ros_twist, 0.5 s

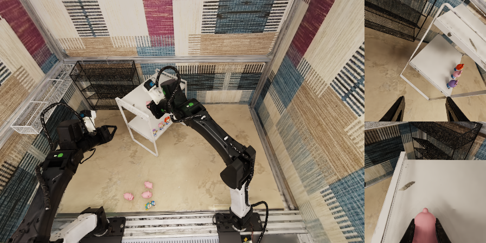R 412 71 364, 54 70 -46, 79 -61 0, 24. L 330 254 299, 81 -32 -48, -7 -88 47, 52. Camera -117 -60 898, 63 -1 -78, -3 -100 -1

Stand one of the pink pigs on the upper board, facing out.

right_twist: {linear: {x: -0.001, y: -0.001, z: 0.001}, angular: {x: 0.00, y: 0.00, z: 0.00}}
right_gripper: {position: 0.039}
left_twist: {linear: {x: 0.000, y: 0.000, z: 0.000}, angular: {x: 0.00, y: 0.00, z: 0.00}}
left_gripper: {position: 0.053}
